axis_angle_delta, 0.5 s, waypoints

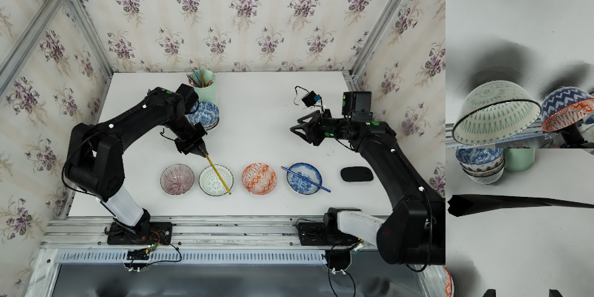R 293 -200 188, 52 62 -58, 76 -65 -1, 37. L 232 99 124, -17 -46 -87, 47 -81 34, 5. Camera -179 29 818, 52 1 -85, 0 -100 -1

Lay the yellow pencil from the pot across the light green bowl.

right position: 0.0 0.0 0.0
left position: -0.1 0.0 -2.5; rotation: 0.86 -0.50 -0.11 0.1; gripper: 0.0
